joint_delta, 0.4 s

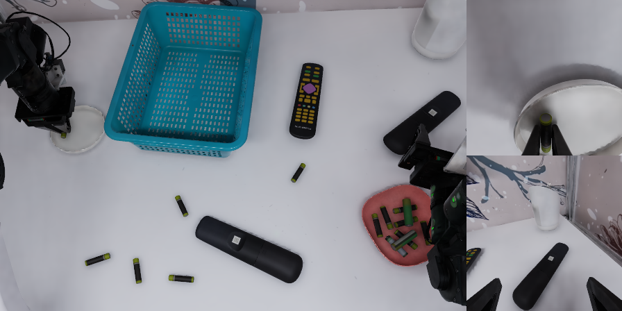R joints 0 87 13 65 15 7, 365 -343 127, 96 -23 -16, -25 -96 -10, 87. L joints 11 137 114 -67 1 4, 452 379 15, -2 -1 -100, 11 -99 1, 10. Camera 10 -15 724, 47 4 -88, 3 -100 -3

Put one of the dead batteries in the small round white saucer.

L499479521456500507515
